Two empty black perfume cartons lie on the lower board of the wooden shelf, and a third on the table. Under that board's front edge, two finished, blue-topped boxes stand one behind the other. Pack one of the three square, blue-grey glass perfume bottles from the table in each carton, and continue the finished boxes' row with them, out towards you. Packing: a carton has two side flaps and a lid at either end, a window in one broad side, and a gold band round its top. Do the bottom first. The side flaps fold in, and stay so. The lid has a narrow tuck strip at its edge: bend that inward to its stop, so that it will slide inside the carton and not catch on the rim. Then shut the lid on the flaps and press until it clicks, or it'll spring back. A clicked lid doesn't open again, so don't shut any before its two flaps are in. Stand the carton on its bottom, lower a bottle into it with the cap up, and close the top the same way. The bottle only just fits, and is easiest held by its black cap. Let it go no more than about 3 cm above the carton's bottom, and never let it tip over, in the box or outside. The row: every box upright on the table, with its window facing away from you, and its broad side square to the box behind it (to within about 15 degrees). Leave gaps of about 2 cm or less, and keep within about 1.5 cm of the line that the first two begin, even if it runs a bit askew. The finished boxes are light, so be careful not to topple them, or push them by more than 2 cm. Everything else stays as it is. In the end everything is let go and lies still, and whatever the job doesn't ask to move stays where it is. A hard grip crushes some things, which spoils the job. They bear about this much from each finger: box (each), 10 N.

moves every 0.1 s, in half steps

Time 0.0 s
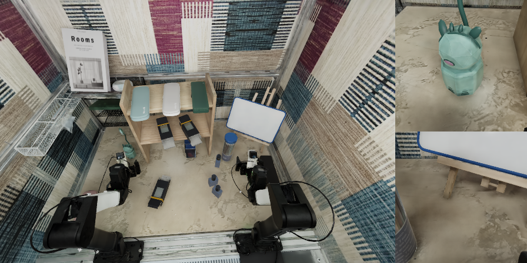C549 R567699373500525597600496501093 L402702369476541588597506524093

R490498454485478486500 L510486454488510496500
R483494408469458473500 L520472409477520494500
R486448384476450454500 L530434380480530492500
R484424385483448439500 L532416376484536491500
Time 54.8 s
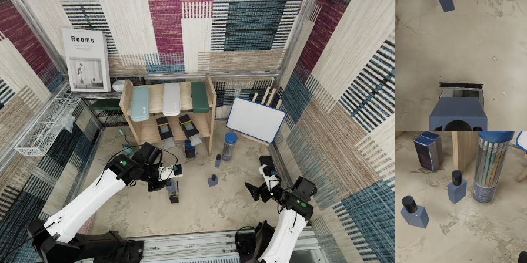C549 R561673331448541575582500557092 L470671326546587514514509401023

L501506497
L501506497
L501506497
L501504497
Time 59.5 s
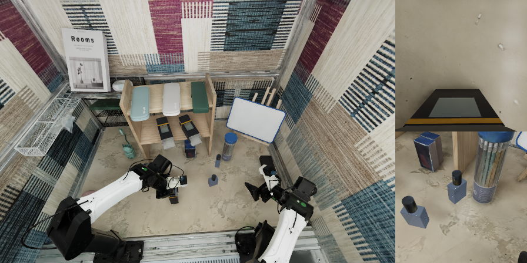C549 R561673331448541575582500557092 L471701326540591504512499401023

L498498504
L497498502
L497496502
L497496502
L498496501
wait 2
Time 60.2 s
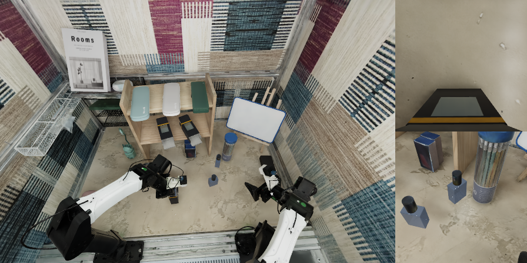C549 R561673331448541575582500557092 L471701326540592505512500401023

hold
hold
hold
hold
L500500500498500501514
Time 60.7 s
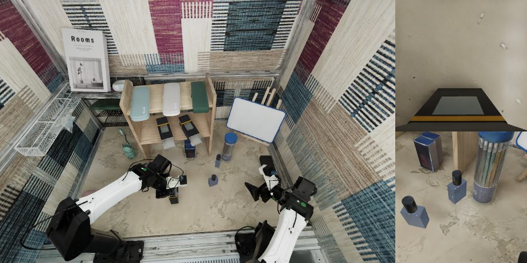C549 R561673331448541575582500557092 L471700327540591505512500401025

L500500500498500501512
L500500500498500501507
hold
hold
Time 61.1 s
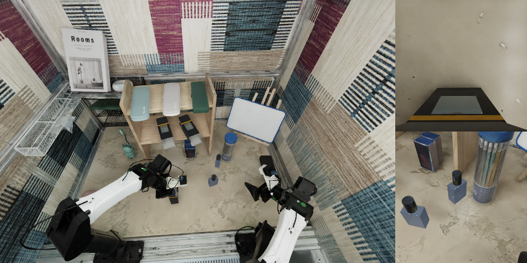C549 R561673331448541575582500557092 L471701326540592505512500401035

hold
L498488497497500502500
L493476493495500503500
L487466492494498509500
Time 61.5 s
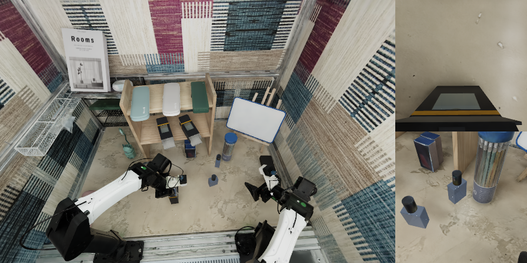C549 R561673331448541575582500557092 L470698326539592504512499401035

L480462489495498513500
L481456494497500517500
L484452499499500520500
L487468499499500516500
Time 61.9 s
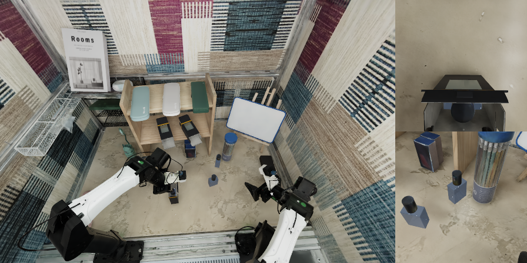C549 R561673331448541575582500557092 L469689328534594506513502401035

L490492492496502512500
L488516486491502511500
L492518488492502510500
L497516492495500506500
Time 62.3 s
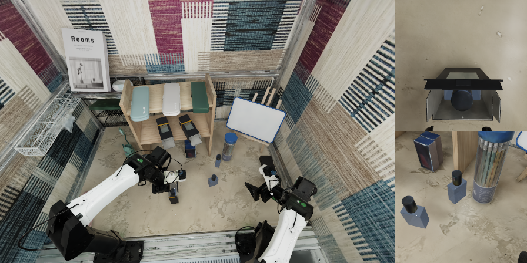C549 R561673331448541575582500557092 L467688327531595505513501401035

L502512496
L502510496
L502508499
L500506500
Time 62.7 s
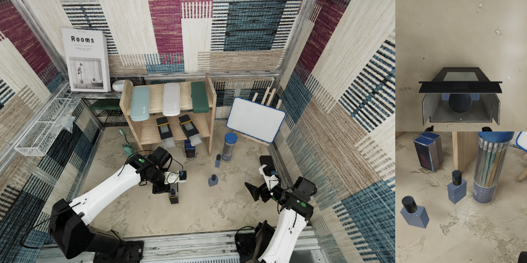C549 R561673331448541575582500557092 L468689327530595504512500401035

hold
hold
hold
L499502498500500500540
L499502498500500500540
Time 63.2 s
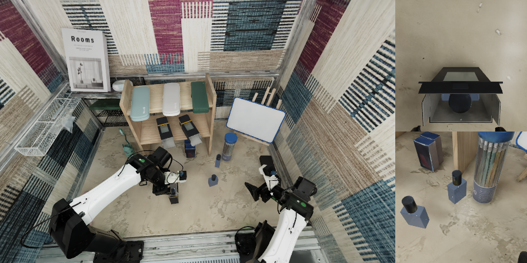C549 R561673331448541575582500557092 L468689327529596504512500401063

L499502498500500500539
L500502500500500500519
L500500500500500500510
hold
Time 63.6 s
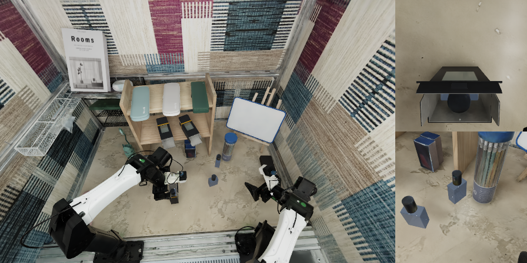C549 R561673331448541575582500557092 L468690326529596503512500401092

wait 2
L506506501
L508514502502498499500
L508520502
L507522503
L505516507
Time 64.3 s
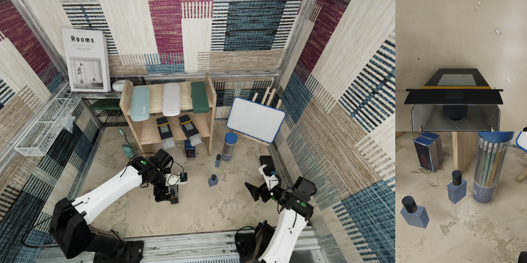C549 R561673331448541575582500557092 L468692326529596503513500401092

L505514507
L502516503
L501518502
L501512502
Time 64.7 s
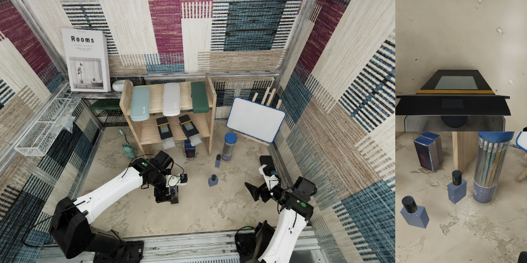C549 R561673331448541575582500557092 L468695326529596503513499401092

L502504503
L503498505
L502498503
hold
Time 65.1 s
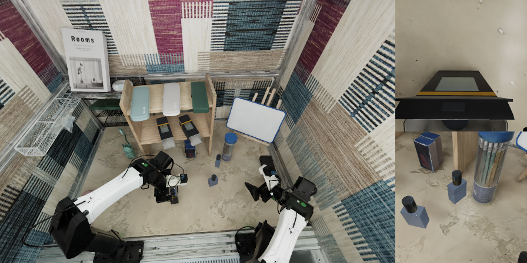C549 R561673331448541575582500557092 L468696326529596504513500401092

hold
R500500500500500500495 L501498502500500500495
R500500500500500500495 L501496502500500500495
R500500500500500500492 L500494500500500500492
R500500500500500500492 L500494500500500500492
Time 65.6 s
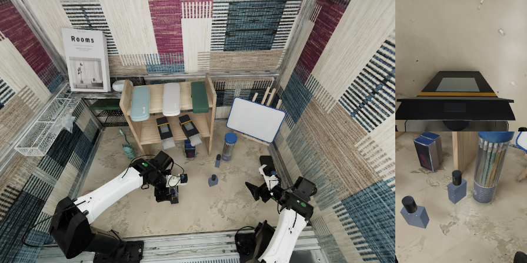C549 R561673331448541575582500557084 L468695326529595504513500401083

R500500500500500500492 L500494500500500500492
R500500500500500500492 L500494500500500500492
R500500500500500500492 L501492502500500500492
R500500500500500500492 L501492502500500500492
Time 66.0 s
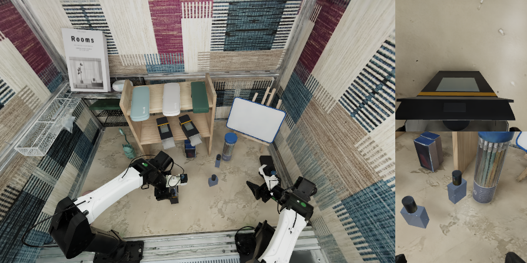C549 R561673331448541575582500557072 L468695326529596504513500401071

R500500500500500500492 L501492502500500500492
R500500500500500500492 L501492502500500500492
R500500500500500500492 L501496502500500500492
R500500500500500500492 L501500502500500500492
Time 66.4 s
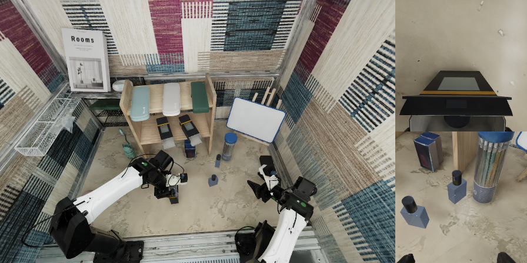C549 R561673331448541575582500557060 L468694326529595504513500401059

R500500500500500500492 L500504500500500500492
R500500500500500500492 L502506499500500500492
R500500500500500500492 L502506499500500500492
R500500500500500500492 L502508499500500500492
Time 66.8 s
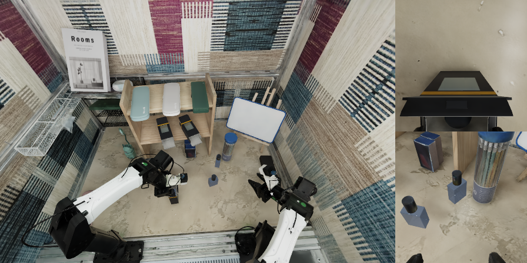C549 R561673331448541575582500557047 L468694326529596504513500401048

R500500500500500500492 L500510500500500500492
R500500500500500500492 L500512500500500500492
R500500500500500500492 L500512500500500500492
R500500500500500500492 L500514500500500500492
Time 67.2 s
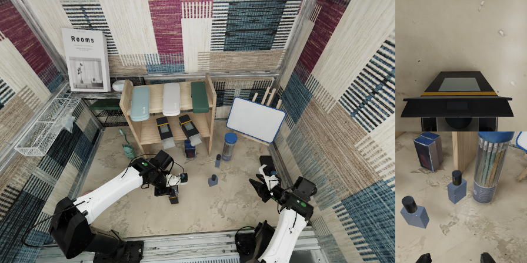C549 R561673331448541575582500557035 L469694326529595504513501401036

R500500500500500500492 L501516502500500500494
R500500500500500500492 L501518502
R500500500500500500492 L501522502
R500500500500500500495 L500528500
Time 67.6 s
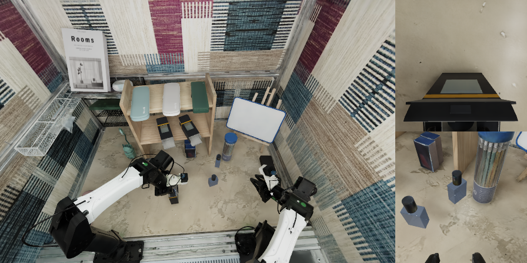C549 R561673331448541575582500557024 L469695327530595505513501401032

L499536498
L497540495
L494536492495500503500
L492528488493500505500
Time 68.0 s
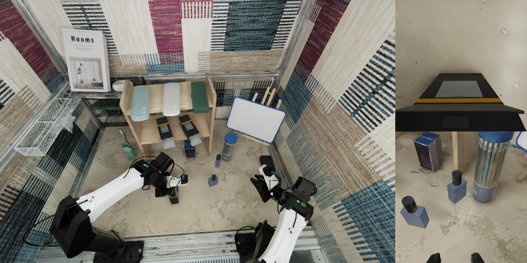C549 R561673331448541575582500557023 L469698326529595505513501401032

R461506507500486490500 L492502488495500503500
R423512514501470480500 L492482488494500502500
R378516513498456479500 L506456491494502492500
R372520515497458485500 L523432499498504479500
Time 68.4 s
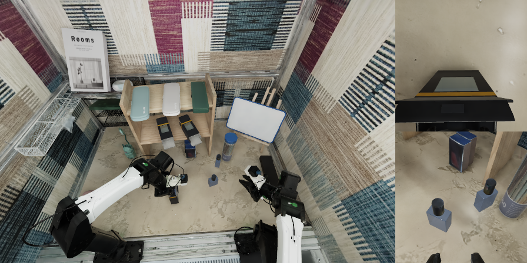C549 R544674330434545560565493576023 L469694326530595503513499401032

R374522518497462488500 L493442493502504453500
R375522520498466489500 L456458482504506434500
R373522524500464490500 L423474490515506419500
R368520523504464492500 L432474508534512411500
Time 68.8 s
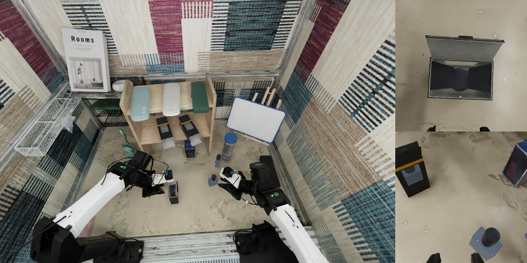C549 R521679328423553535539496592023 L458690326553584508520496402032

R365514522510462493500 L482490520545520406500
R361500520517460496500 L521504524553524403500
R359490521522458500500 L546536500533522410500
R357488518523456501500 L549560483514516415500
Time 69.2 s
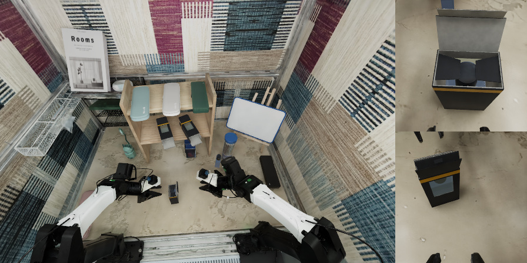C549 R499686328420559513515498599023 L457699325582555513517498402032

R400486517521470505500 L536534490510512440500
R445484516518484505500 L523498501513508459500
R479480512516494506500 L515460519524506474500
R486478512513496505500 L509464513518504480500
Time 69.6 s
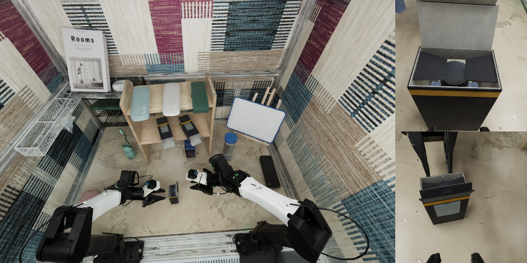C549 R491687329419558507505495600023 L460704324590541511514495401032

R488480511512498507500 L505474504513504487500
R488482511511498505500 L503480501509502489500
R491486508508498504500 L501486497506502491500
R493490505507498503500 L499492496504502495500
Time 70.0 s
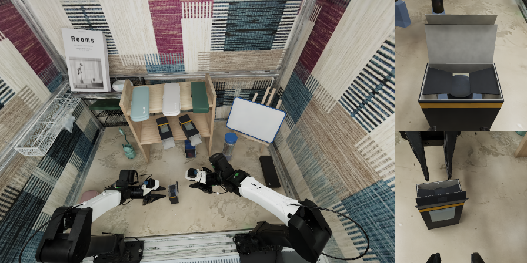C549 R490684330418556509505491599023 L460701326593536512513499401032

R494496502 L500500493
L500504493
L499504496
L501504497
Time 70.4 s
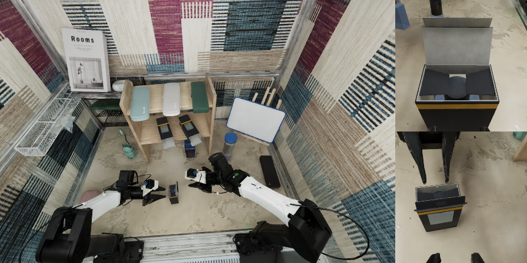C549 R489684330418556510504489599023 L461701325593535512513499401032

hold
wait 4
L500502500498500501540
L498502501498498501540
L498502501498498501538
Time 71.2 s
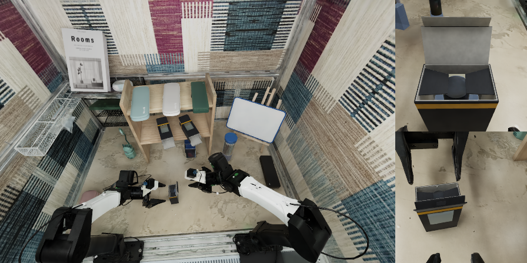C549 R489684330418556509504489599023 L461701325593535512513499401075

L500502500498498501517
L500502500498500501509
hold
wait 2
L513504515509498496500
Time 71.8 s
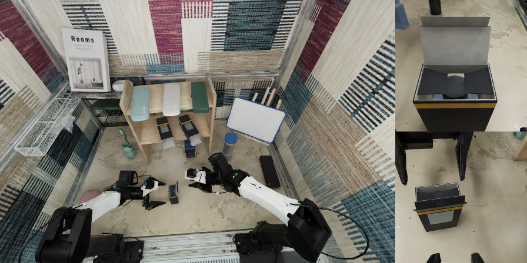C549 R489684330418556509504489599023 L461701325593535512513500401087

L526508528522498493500
L536518528521496488500
L538520527516496489500
L528506527515494490500
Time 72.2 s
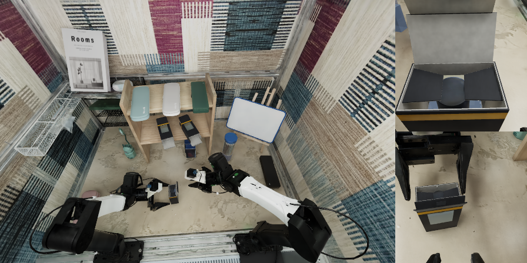C549 R489684330418556509504489599023 L465706325594531513513502401087

L520498525512494492500
L514500517507496493500
L513510508501498494500
L513514501497498495500
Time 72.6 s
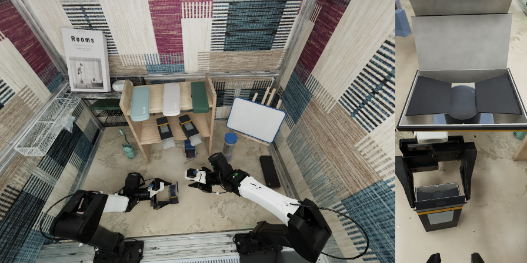C549 R489684330418556509504489599023 L468707327595528515514503401087

L512512499496498498500
L510510500496498498500
L510512500
L507514500496498498500
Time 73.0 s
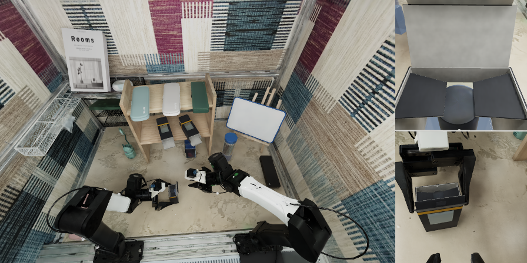C549 R489684330418556509504489599023 L469709326595528514515499401087

L506510501
L502504503
L502500503
hold
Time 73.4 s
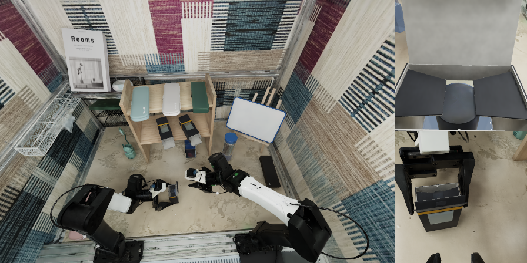C549 R489684330418556509504489599023 L469709326595527514515498401087

hold
hold
hold
hold
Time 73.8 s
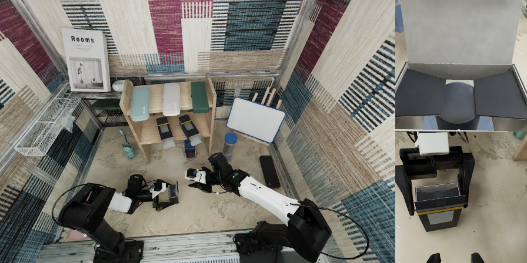C549 R489684330418556509504489599023 L469710326595527514515499401087

hold
hold
hold
R479516495495492496500 L500502500500500500495
R459532489489484491500 L500500500500500500495
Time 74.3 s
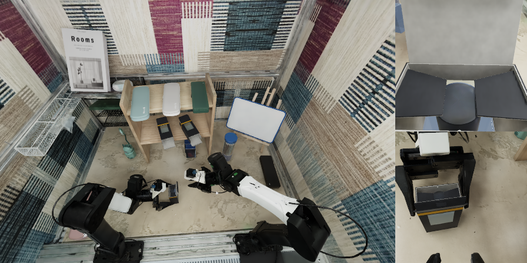C549 R488685330418557508503490600023 L470710327595527515515499401084

R442540489488480489500 L500500500500500500495
R438538487489478491500 L500500500500500500495
R447518486495480496500 L500500500500500500495
R451500485498482501500 L500500500500500500495
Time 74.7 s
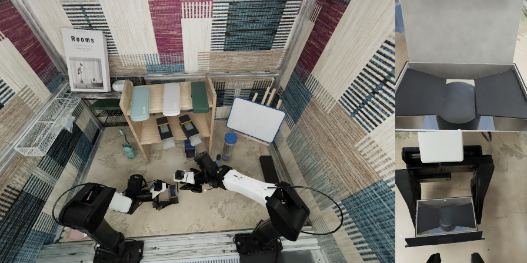C549 R478691329422562497492496600023 L469710327595527515515499401077

R461484486501486504500 L500500500500500500495
R467476487502488506500 L500500500500500500495
R475462488504490509500 L500500500500500500495
R479450488508490512500 L500500500500500500495
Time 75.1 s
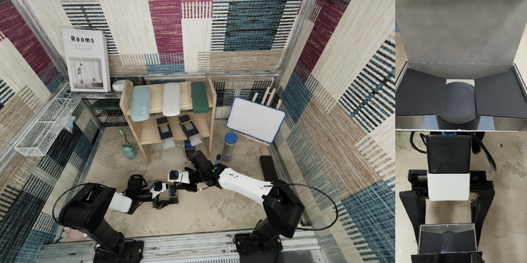C549 R472687328420560495488492599023 L469710327595527515515499401070

R471466486504490509500 L500500500500500500495
R461480483502488506500 L500500500500500500495
R471504486496490501500 L500500500500500500495
R485528493492494496500 L500500500500500500495
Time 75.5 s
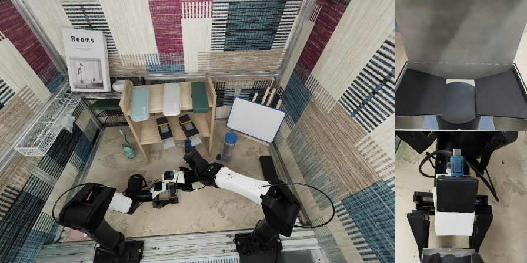C549 R467685327419558492484490598023 L470710327595527515515499401063

R505536497491498494500 L500500500500500500495
R513532498491500494500
R521528498492502496500
R526536499491502494500
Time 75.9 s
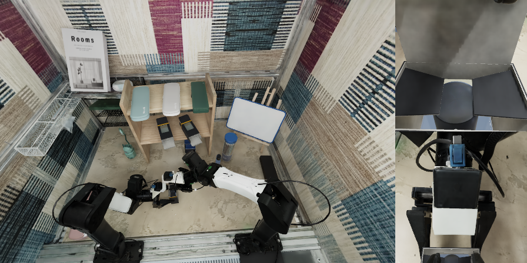C549 R467687327420560491483492598023 L470710326595527514515499401061

R529542497490502492500
R530542501490504492500
R524534500491502494500
R522532500493502493500
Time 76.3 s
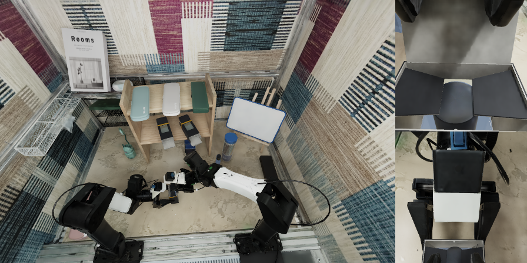C549 R469689327421560490484495599023 L470710326595527514515499401061

R512516497497500495500
R504498495500498500500
R504476495503498505500
R506454498508500509500
R534454503508506509500
R556454508510512510500
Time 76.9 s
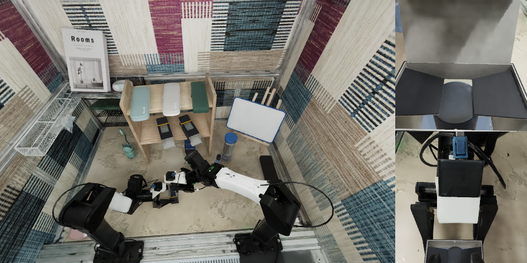C549 R470685327419558492484492598023 L470710326595527514515499401061

R556470508507512507500
R556504510500512500500
R547526512495510496500
R547536509494510495500
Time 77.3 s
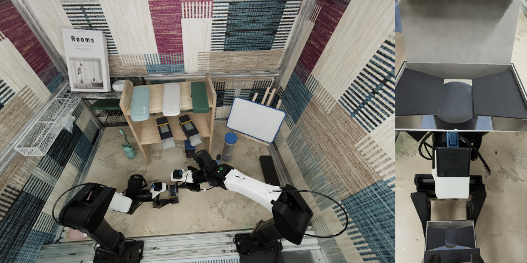C549 R477684328418558497490491599023 L470710326595527514515499401061

R537524504495508496500
R523514499498504497500
R513512498499502498500
R513520498496502498500
R513524498495502496500
